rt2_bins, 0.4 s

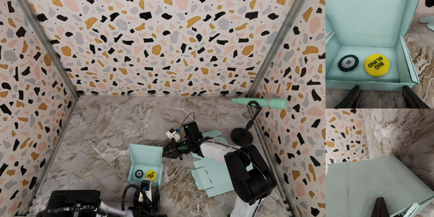R 288 -9 105, -12 92 -38, -5 -38 -92, 0. L 159 39 29, 90 -11 -42, -9 -99 6, 59. Camera -74 -29 859, 65 2 -76, 2 -100 -1

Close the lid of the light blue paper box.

0 121 127 127 128 128 130 255 128 128 128 128 128 128 90
